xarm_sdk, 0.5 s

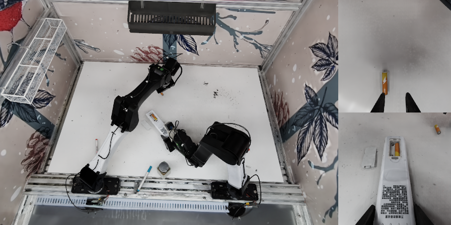R 265 2 12, 66 56 -50, 64 -77 0, 49. L 528 38 64, 44 8 -90, 54 -82 19, 28. Camera -134 -8 945, 49 0 -87, 4 -100 2
right.set_servo_cartesian([264.5, 2.4, 12.4, -179.5, -60.0, 39.5])
right.set_gripper_position(456)
left.set_servo_cartesian([527.8, 38.4, 64.0, 168.3, -23.9, 38.0])
left.set_gripper_position(258)

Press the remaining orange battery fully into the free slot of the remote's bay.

right.set_servo_cartesian([254.1, -10.7, -12.2, -182.5, -53.8, 42.4])
right.set_gripper_position(238)
left.set_servo_cartesian([529.2, 44.0, 52.0, 169.7, -24.4, 38.5])
left.set_gripper_position(279)
